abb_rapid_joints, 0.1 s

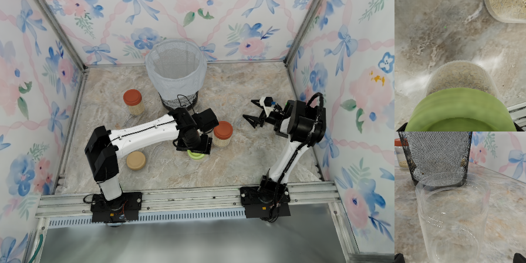R joints -23 115 40 44 -78 -32, 383 -289 75, 55 83 -11, 84 -55 2, 92. L joints -64 102 89 -66 1 -51, 163 -29 130, 5 -16 -99, -24 -96 15, 81. Camera -181 -6 938, 47 -3 -88, -5 -100 1
T_ROB_R: MoveAbsJ [-23.3,114.6,40.0,44.3,-78.2,-31.7], vmax, fine, tool0;
T_ROB_R: g_MoveTo 92.2;
T_ROB_L: MoveAbsJ [-63.6,102.4,88.9,-66.1,0.5,-50.6], vmax, fine, tool0;
T_ROB_L: g_MoveTo 80.6;

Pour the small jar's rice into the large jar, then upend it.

T_ROB_R: MoveAbsJ [-26.1,103.5,36.2,24.5,-82.5,-43.6], vmax, fine, tool0;
T_ROB_R: g_MoveTo 93.6;
T_ROB_L: MoveAbsJ [-61.1,96.5,86.7,-61.0,2.8,-36.8], vmax, fine, tool0;
T_ROB_L: g_MoveTo 40.3;
